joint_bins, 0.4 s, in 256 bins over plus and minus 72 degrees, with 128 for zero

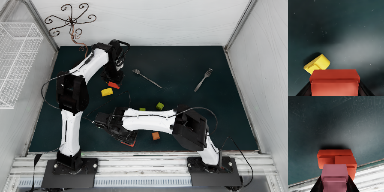R joints 73 120 93 -64 0 94, 112 73 64, 0 -1 -100, -36 -93 1, 31. L joints -20 131 116 -76 0 0, 414 151 86, -1 0 -100, -36 -93 0, 63. Camera -115 -15 861, 50 1 -87, -1 -100 -1

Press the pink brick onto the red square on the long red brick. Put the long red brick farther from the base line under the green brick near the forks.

128 129 123 134 128 128 0 128 128 128 128 128 128 62
